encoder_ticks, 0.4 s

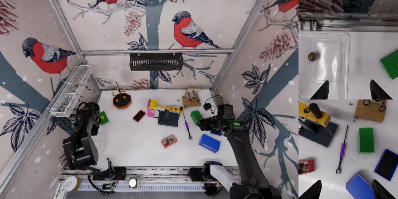R joints -5 58 60 -59 -11 -17, 255 -292 216, 55 15 -82, 27 -96 0, 76. L joints 18 86 63 -61 -18 -72, 246 441 117, 0 34 -94, 100 3 1, 60. Camera -121 34 899, 64 2 -77, 1 -100 -2
1995,2706,2730,1371,1922,1854,76,2255,3028,2767,1355,1849,1226,60

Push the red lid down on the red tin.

1995,2706,2730,1371,1922,1854,76,2255,3038,2724,1433,1852,1274,60
